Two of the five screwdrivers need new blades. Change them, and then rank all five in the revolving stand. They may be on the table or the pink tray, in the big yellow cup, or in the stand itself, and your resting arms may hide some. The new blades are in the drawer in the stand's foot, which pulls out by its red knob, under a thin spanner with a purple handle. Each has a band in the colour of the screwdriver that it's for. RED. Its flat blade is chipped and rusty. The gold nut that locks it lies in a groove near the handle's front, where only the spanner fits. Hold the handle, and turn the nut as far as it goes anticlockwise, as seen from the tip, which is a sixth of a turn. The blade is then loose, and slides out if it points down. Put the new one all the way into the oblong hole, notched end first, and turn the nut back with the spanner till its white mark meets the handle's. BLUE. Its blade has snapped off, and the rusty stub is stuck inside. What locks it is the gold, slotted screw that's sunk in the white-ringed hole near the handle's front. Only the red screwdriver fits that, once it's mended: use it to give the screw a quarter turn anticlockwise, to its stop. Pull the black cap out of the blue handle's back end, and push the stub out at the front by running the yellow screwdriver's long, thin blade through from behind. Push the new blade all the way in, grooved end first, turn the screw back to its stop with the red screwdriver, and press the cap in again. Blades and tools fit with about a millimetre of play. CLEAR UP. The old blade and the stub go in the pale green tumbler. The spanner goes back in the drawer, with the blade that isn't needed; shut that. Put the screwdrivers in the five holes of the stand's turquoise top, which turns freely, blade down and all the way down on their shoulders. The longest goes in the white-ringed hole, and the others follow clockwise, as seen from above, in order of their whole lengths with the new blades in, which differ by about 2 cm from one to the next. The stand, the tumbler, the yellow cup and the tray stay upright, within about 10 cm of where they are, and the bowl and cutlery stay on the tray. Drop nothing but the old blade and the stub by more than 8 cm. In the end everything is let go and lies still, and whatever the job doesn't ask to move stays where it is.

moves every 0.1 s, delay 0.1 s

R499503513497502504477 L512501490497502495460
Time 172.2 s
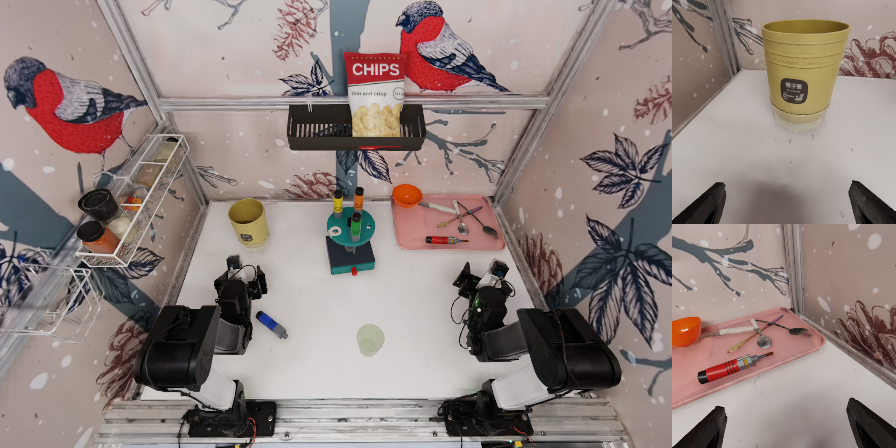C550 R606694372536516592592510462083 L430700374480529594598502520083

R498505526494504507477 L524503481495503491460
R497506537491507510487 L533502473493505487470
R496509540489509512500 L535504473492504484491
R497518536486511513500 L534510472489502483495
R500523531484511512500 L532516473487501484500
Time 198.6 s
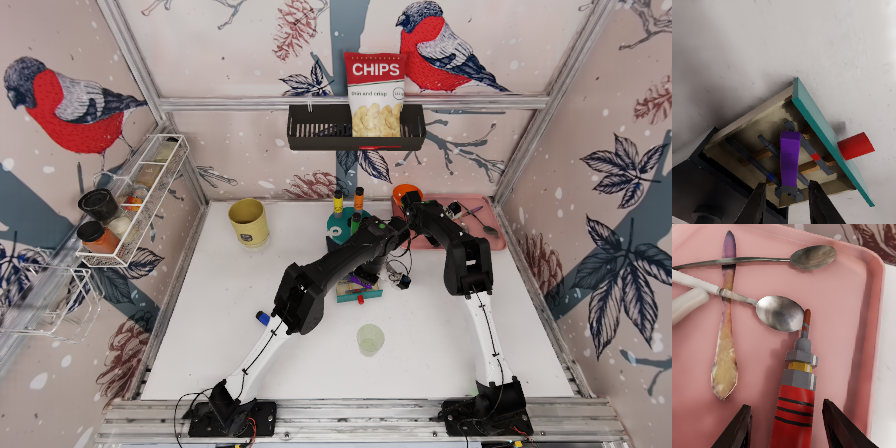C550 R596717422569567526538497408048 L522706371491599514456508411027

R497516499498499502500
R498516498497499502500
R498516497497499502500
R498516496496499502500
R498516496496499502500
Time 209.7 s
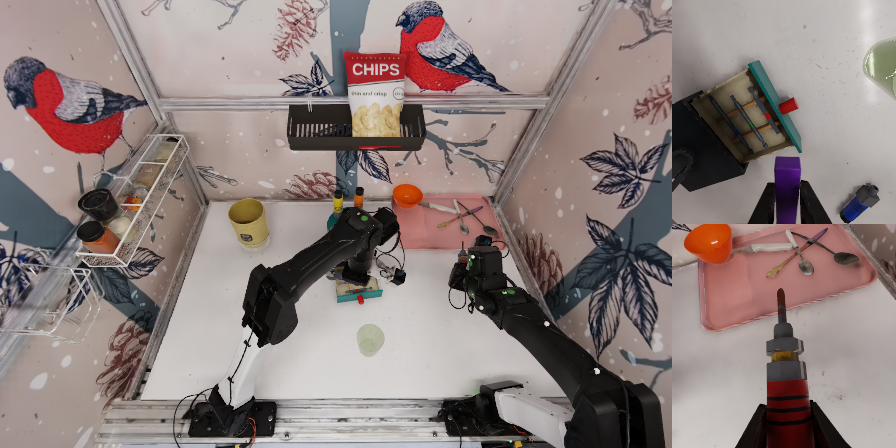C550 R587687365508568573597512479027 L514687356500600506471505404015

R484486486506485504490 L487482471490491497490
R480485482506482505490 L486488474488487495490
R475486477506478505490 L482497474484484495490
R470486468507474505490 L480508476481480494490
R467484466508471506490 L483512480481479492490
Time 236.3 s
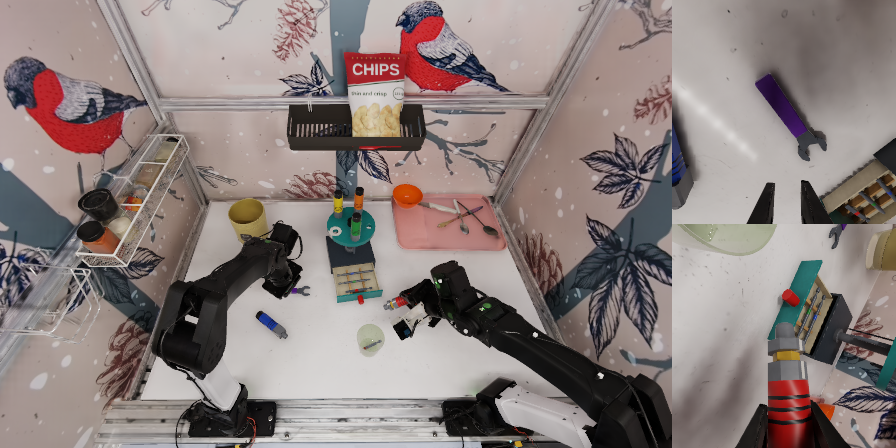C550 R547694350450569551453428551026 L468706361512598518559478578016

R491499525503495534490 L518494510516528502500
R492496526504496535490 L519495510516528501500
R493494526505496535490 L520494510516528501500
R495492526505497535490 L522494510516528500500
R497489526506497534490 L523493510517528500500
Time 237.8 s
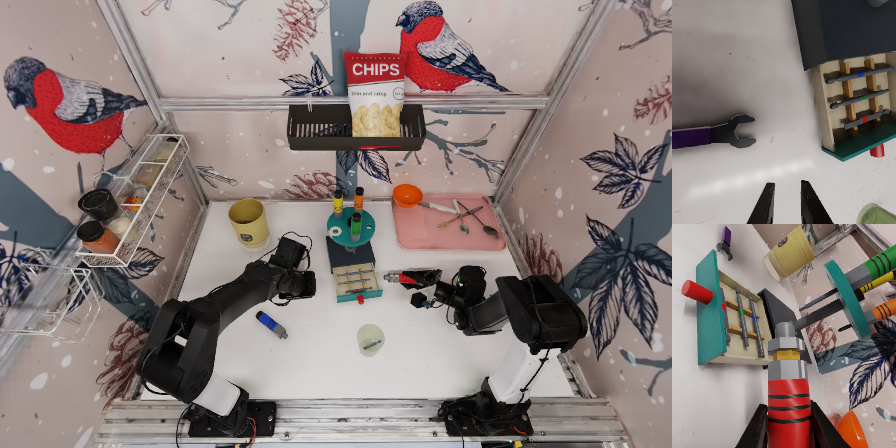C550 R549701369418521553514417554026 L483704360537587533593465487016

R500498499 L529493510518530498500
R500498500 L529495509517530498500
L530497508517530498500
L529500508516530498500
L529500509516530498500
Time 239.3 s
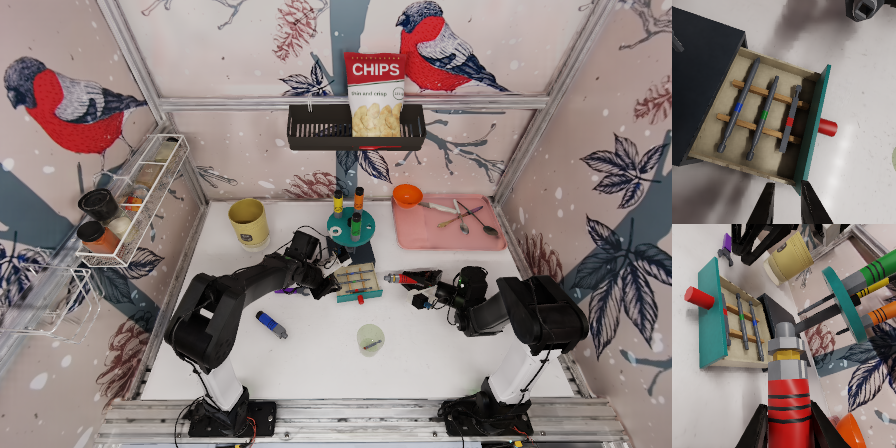C550 R549701369418520553514417554026 L503705364564575516536489407016

L520502504509517497500
L517505502507513497500
L516507503506510497500
L516508504505509496500
L516508506505508496500
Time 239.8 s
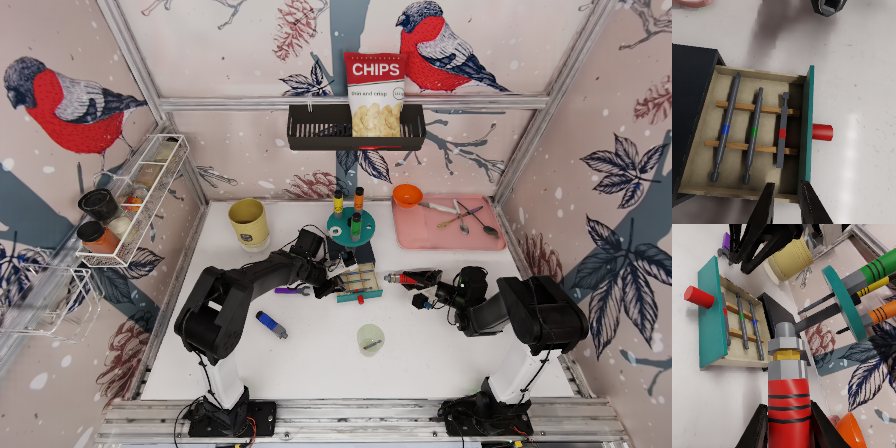C550 R549701369418520553514417554026 L505707364565575512524494403016

L516508506505508496500
L516507506505508496500
L515504506505507495500
L515500506505506495500
L514499506505505495500
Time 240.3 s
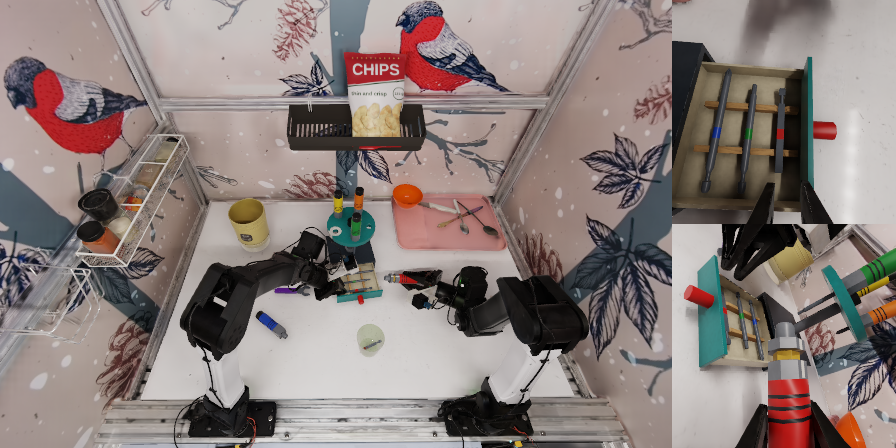C550 R549701369418520553514417554026 L506710364565575510520495402016

L514499506504504496500
L513499506504504496500
L513500505503504496500
L511499505503503496500
L508497505503502497500
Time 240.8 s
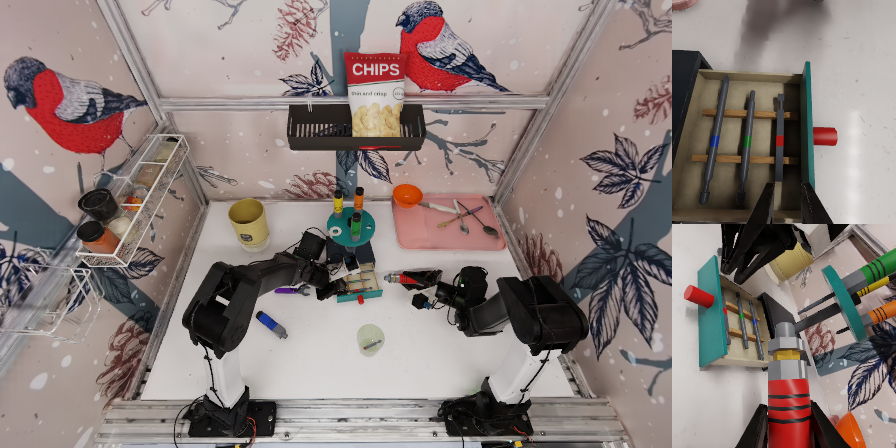C550 R549701369418520553514417554026 L508711364567574509518496402016

L505495504503501498500
L503496503
hold
hold
hold
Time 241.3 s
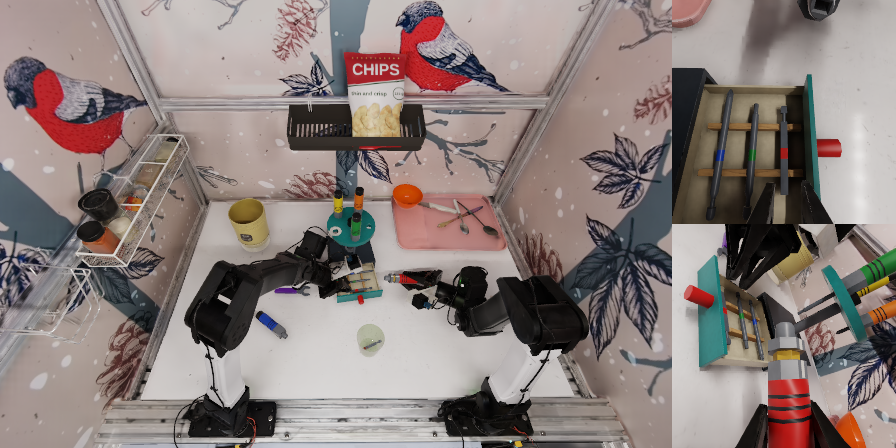C550 R549701369418520553514417554026 L510709366569572511517499401016

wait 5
L498507501
L497512502501499500500
L497514502
L497516501
L496517500
L496517500
L495517499
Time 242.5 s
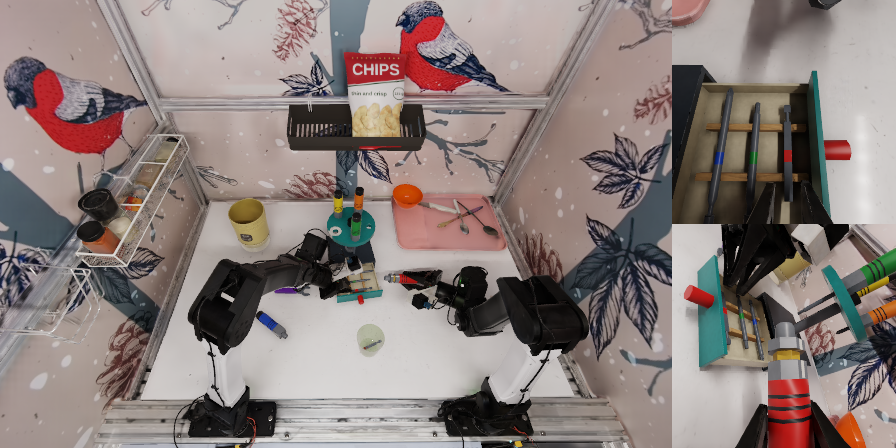C550 R549701369418520553514417554026 L510713367569571512516500401016

L495516499
L495516498
L495514498
L495511498
L495509498
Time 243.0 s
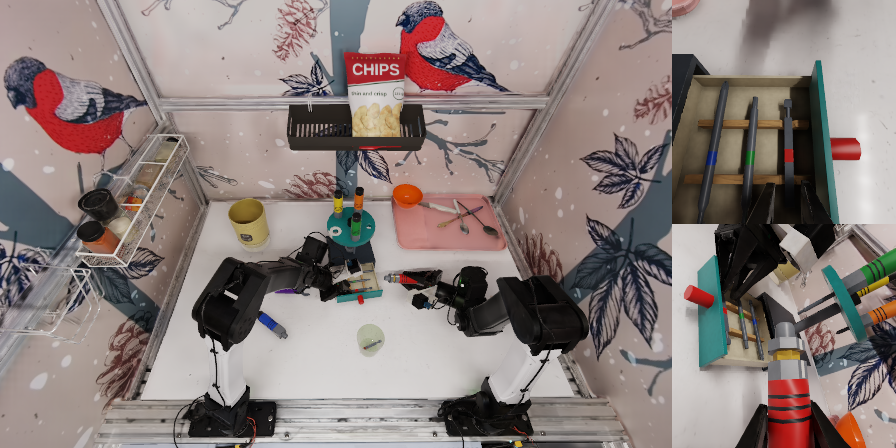C550 R549701369418520553514417554026 L510716367569571512516500401016

L495508498
L495508498
L495509497
L496508497
L497506497
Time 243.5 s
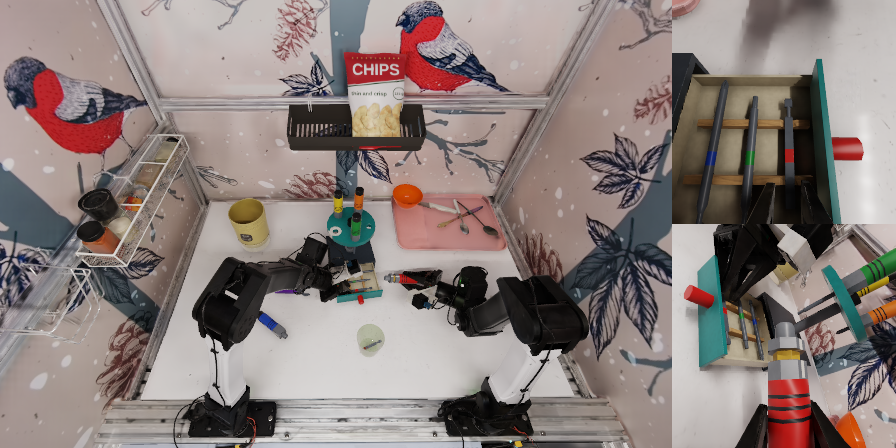C550 R549701369418520553514417554026 L510716367570571513516502401016

L497506497
L497505496
L497504496
L498503496
L499502497
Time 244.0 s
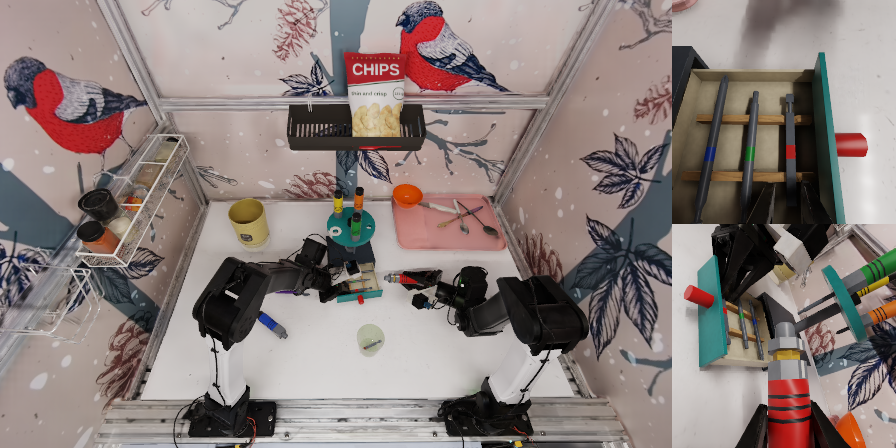C550 R549701369418520553514417554026 L509717367569571513517501401016

L499501498
hold
L500500499499499500484
L500500499499499500484
L500500499499499500494
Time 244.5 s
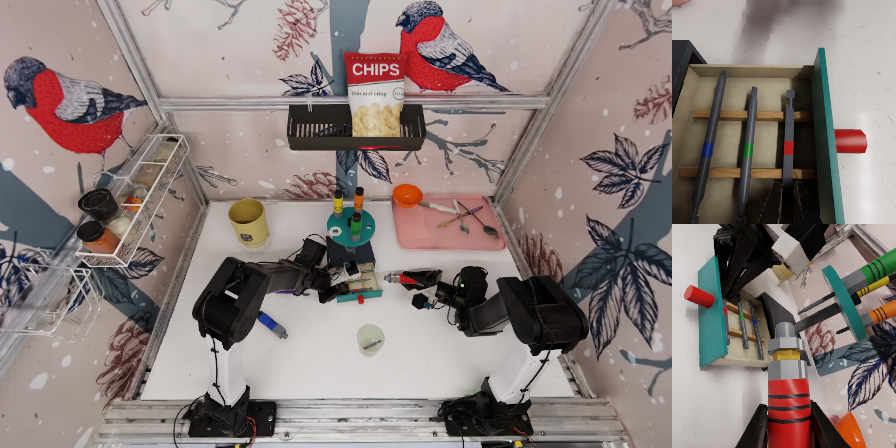C550 R549701369418520553514417554026 L509717366569571513517501402006

L500500499500500500494
L500500499500500500494
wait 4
L500496499
L501492498
L501485498
L501477498
L501465498
L502456500
L503442501506502505494
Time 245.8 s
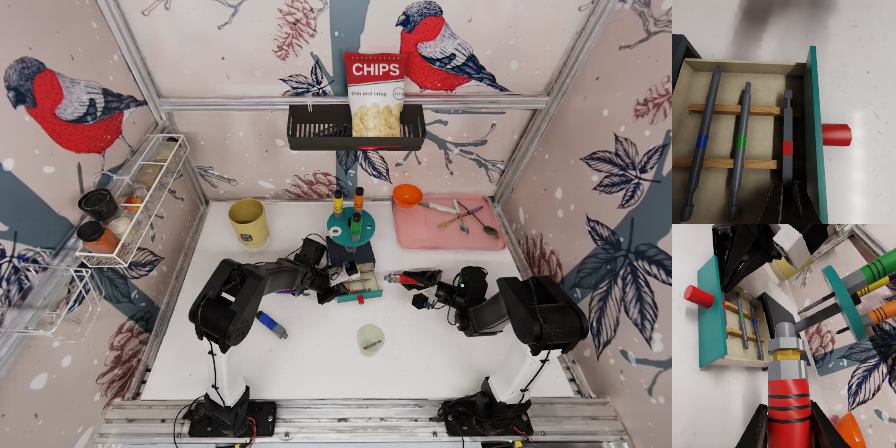C550 R549701369418520553514417554026 L508714364567574510518496402006

L503432500511504511494
L503428500515505515494
L501432499517505518494
L499455501513503514494
L500475503509501509494
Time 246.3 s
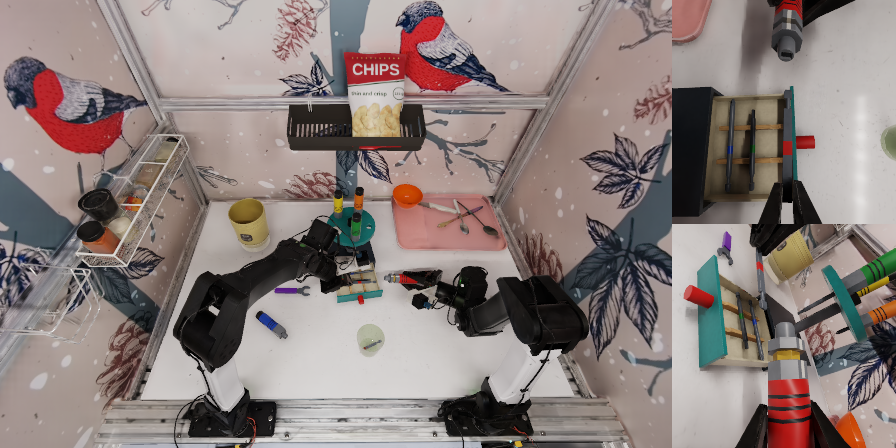C550 R549701369418520553514417554026 L510695361557581513512507401006

L501487507506500505494
L506487510507500501494
L512484513508500499494
L512484515508500498494
L511484516508500497494
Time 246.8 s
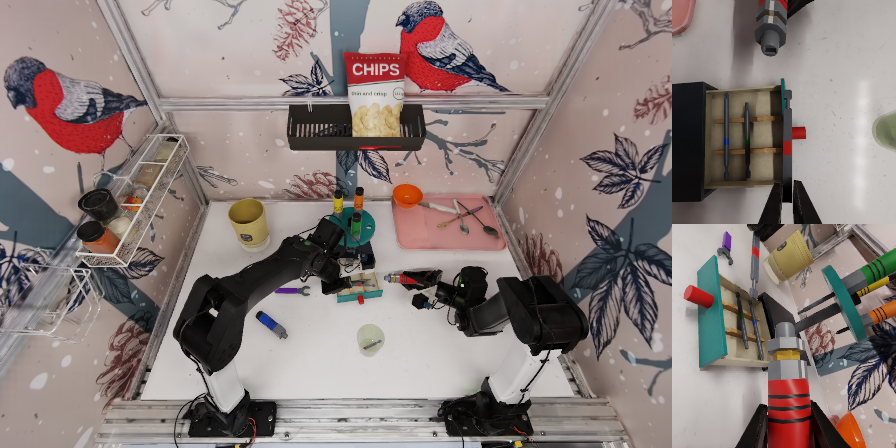C550 R549701369418520553514417554026 L510695359550586512510508401006

L508484516507499497494
L508484515507499497494
L508484515507499497494
L508484515507499497494
L507486513506500497494
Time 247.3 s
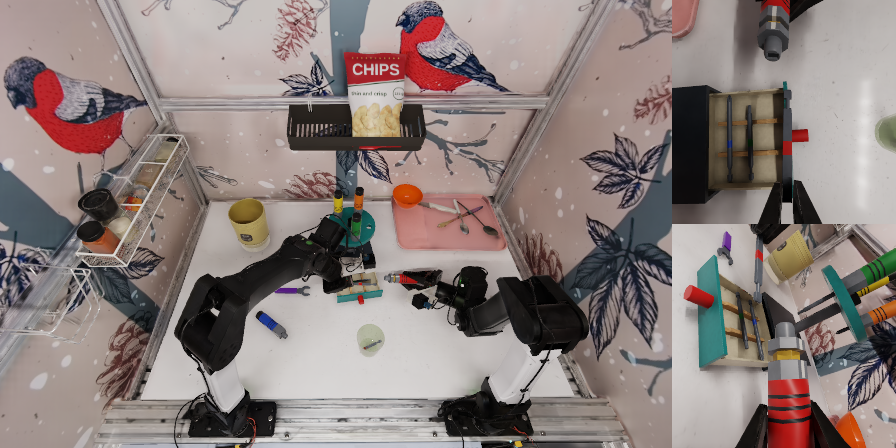C550 R549701369418520553514417554026 L511693361550585514511510401006

L506491509504500497494
L504495506503500498494
L502498503
L501499502
hold
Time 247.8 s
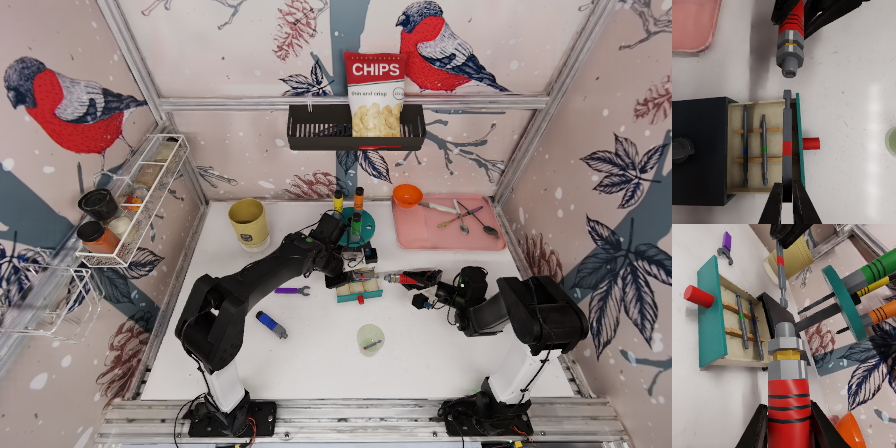C550 R549701369418520553514417554026 L512691363552584518511514402006

hold
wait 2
R497499501501498499490
R495497503501496498490
R494497503501496498490
R492495503501496499490
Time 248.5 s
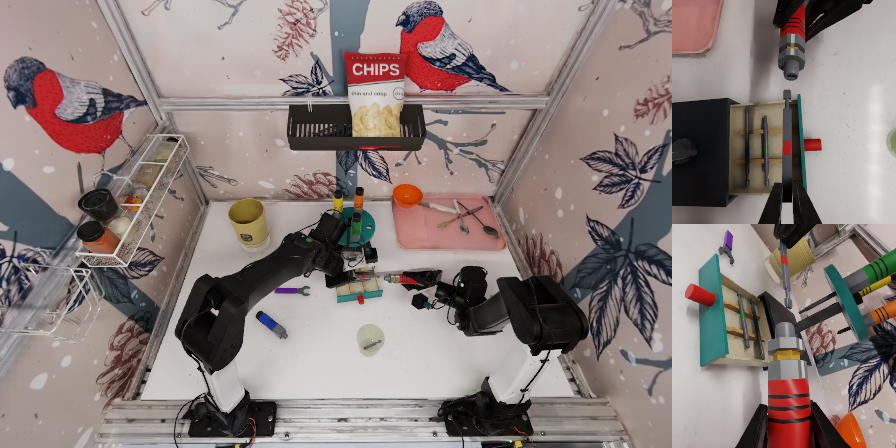C550 R549701370418521553513417554026 L513691363552583518511514402006

R490494500501497500490
R490495499
R491495500
R494495501
R496495502
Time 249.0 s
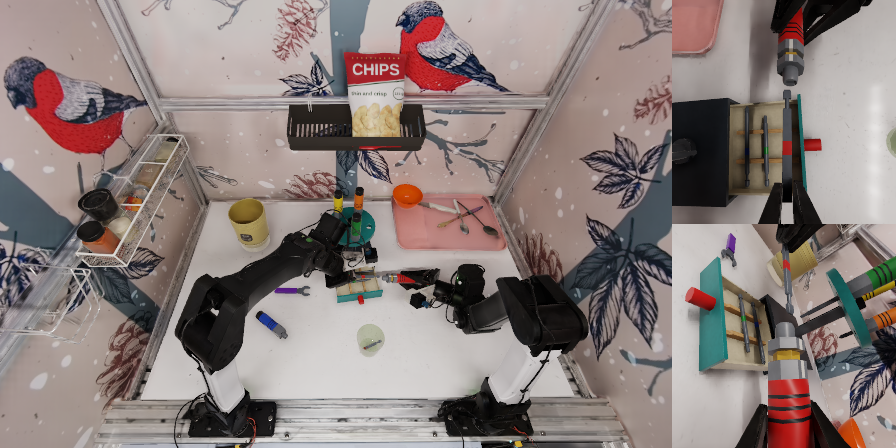C550 R548701369417522551512417554026 L513691363552583518511514402006

R496495502
R496495502
R497495502
R498497502
hold
hold
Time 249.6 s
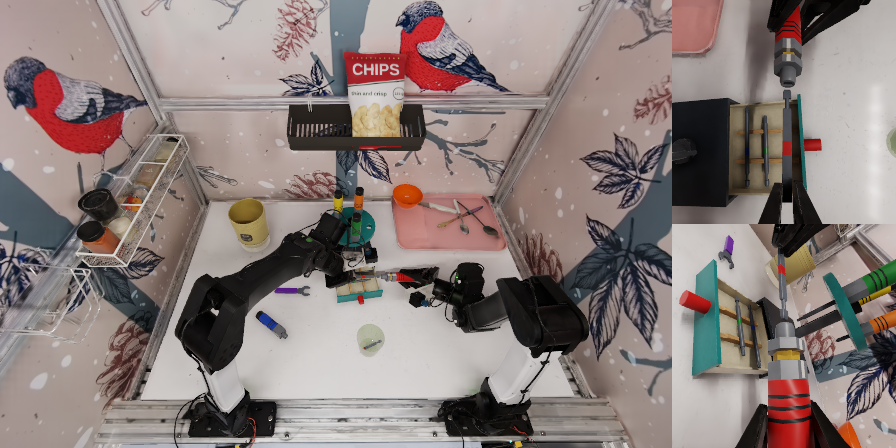C550 R547699370417521551511416553026 L513691363552583518511514402006

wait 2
R498500500
R496500499
R495499499
R495499500
R495498500
R495498500
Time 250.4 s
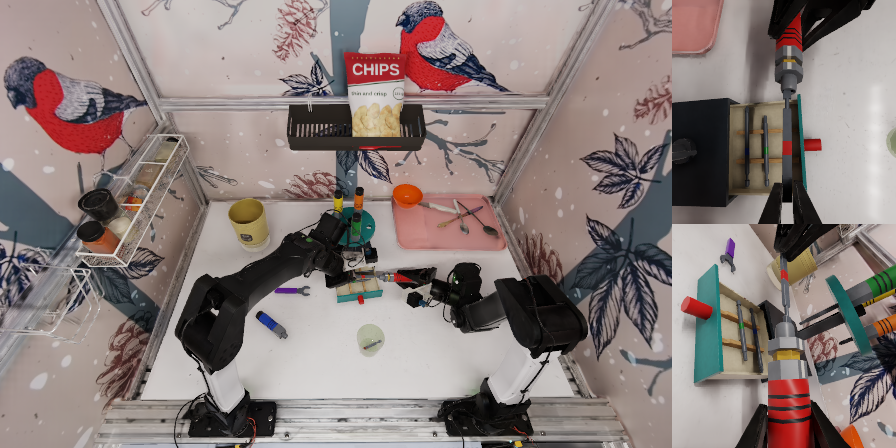C550 R545700370417521551511417554026 L512691363552583518511515402006

R496498500
R498498500
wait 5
R497498500
R495498500
R493498499
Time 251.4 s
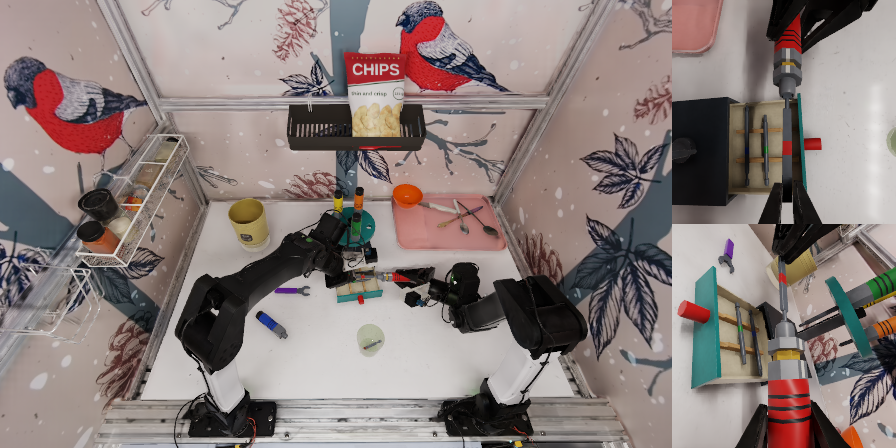C550 R543699369416521551511416554026 L512691363552584518511514402006

R493498500
R491498499
R488498499
R488497499
R489497500
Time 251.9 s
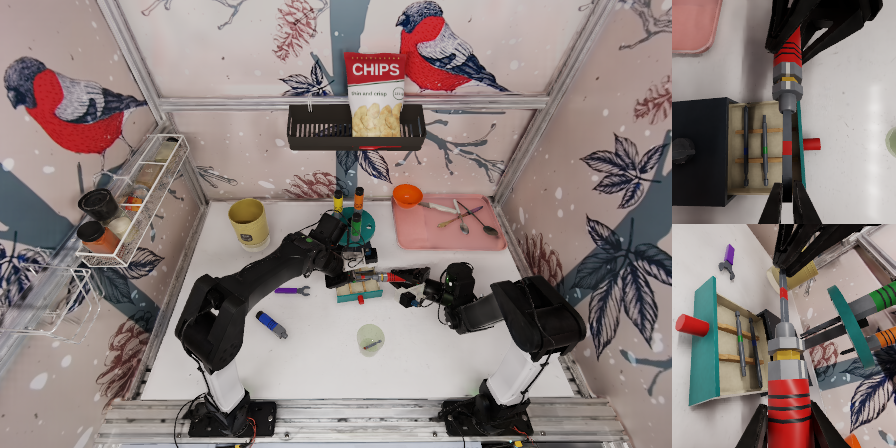C550 R539698369416521550511416553026 L512691363552584518511514402006

R491498500
R492498501
R493498501
R493498500
R494499500
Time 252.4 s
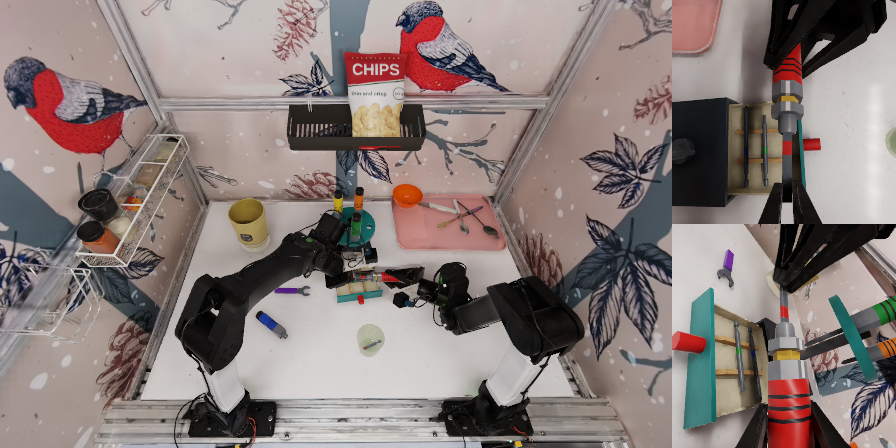C550 R536698368417521551511416553026 L512691363552584518511514402006

R495499500
R496499499
R496498499 L501499499
R496498499
R496498499
R497498499 L502499499
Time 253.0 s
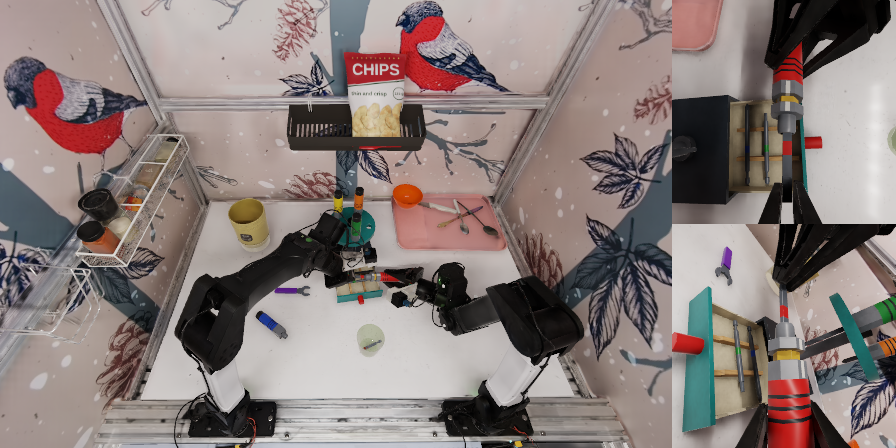C550 R535698369417522552511416554026 L512691363551584518511514402006

R497498500 L502499499
R498498500 L502499499
R498498500 L502499499
R498498500 L502499499
R498497500 L502499500
R498497500 L502499500
R498497500 L502498500
R499497500 L503499499500501499526
R499497500 L502499499500501499526
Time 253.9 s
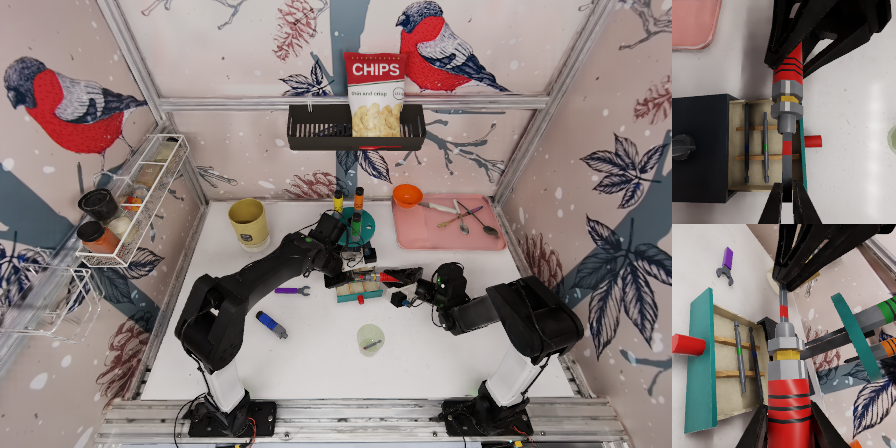C550 R535698368417522551511417554026 L512691363552584518511514402011

R500498500 L501499500500500500520
R506503500 L494502501
R507505500 L492503502499497503500
R506506500 L492503502499498503500
R506506499 L492503502499498503500
R505506499 L494503501499498503500
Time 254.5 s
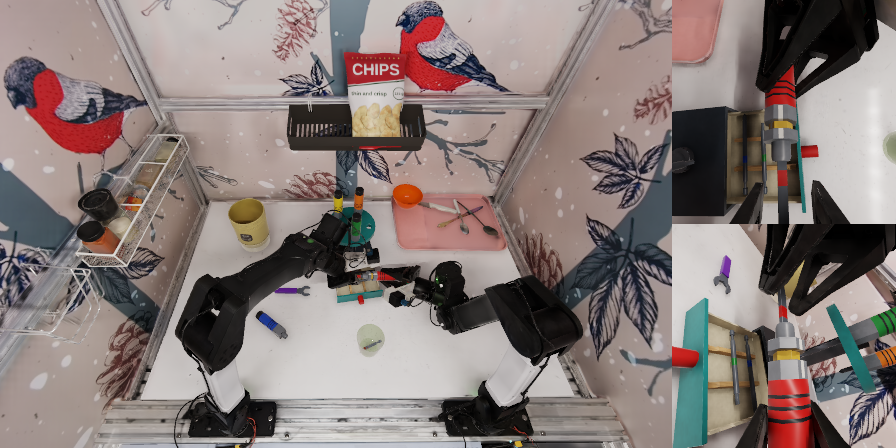C550 R533696369416520550511415552026 L514690362555582517509514401031

R503505498 L495502501500498503500
R501503499 L496501502
L491491501
L486482499
L475475499500500499495
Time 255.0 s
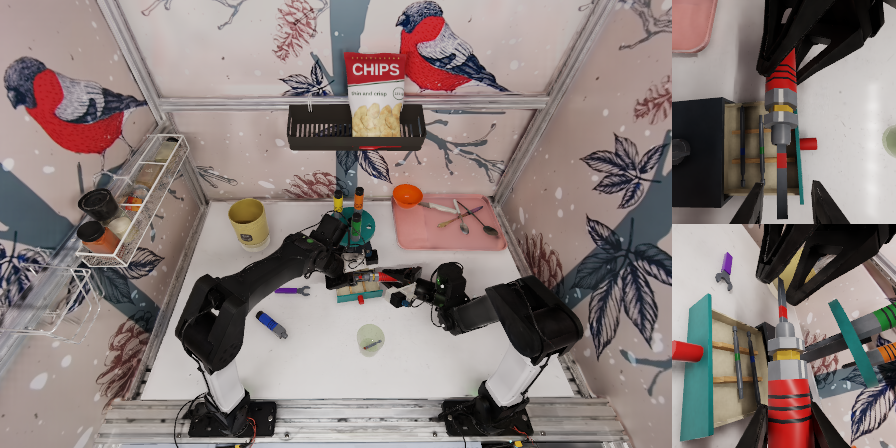C550 R534697368416521551511416553026 L511692362551585516511512401031

L468469500500502497495
L462475500500505495500
L462485499499508494500
L463495497497510493500
L478499493497510494500
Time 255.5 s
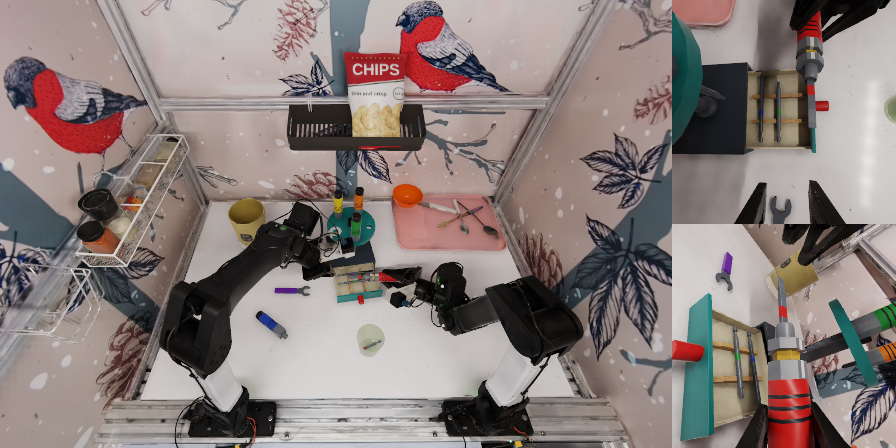C550 R534697368416521551511416553026 L494686366552584517515510402026

L480505491497511494500
L478511491496511494500
L472517493495511493500
L479515494496508494500
L482521493495509494500
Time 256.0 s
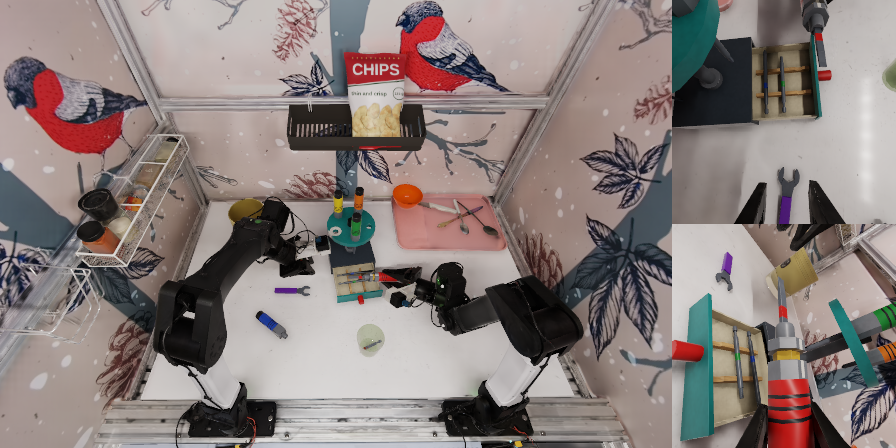C550 R534697368416521551511416553026 L482687368555582513511508401026

L482524492495510494500
L476528494494510493500
L481523494495508494500
L484524493495508494500
L487523492496508493500
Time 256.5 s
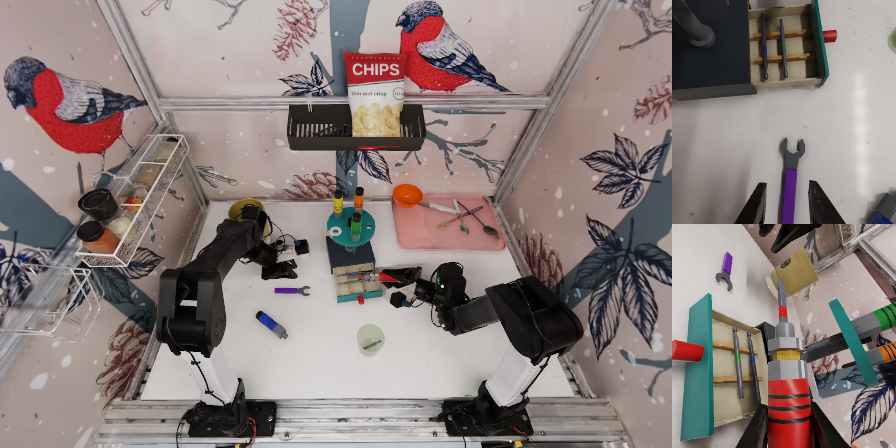C550 R534697368416521551511416553026 L469696369558581507507504400026

L486525493496508493500
L485525494495506493500
L492522493496506494500
L500519492497506494500
L503515492498505494500
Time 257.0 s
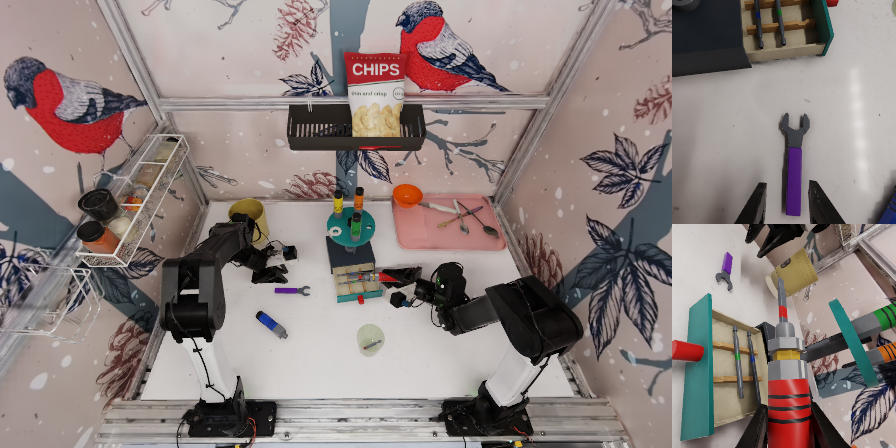C550 R534697368416521551511416553026 L462705370560580502502501400026

L504514493498504494500
L503513494498503494500
L503513495498503495500
L504513494497503495500
L504512494497502495500
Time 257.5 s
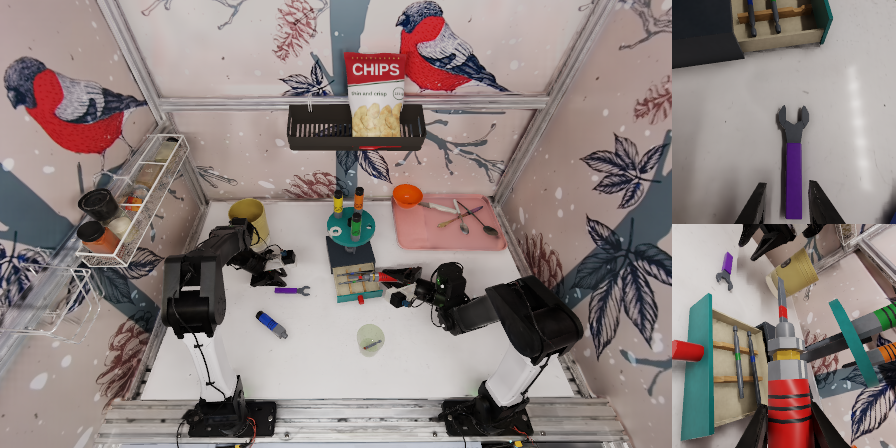C550 R534697368416521551511416553026 L461709370560580501500501400026

L504511494497502495500
L504508494498502495500
L505506494498502495500
L506505493498502495500
L506505493497502495500
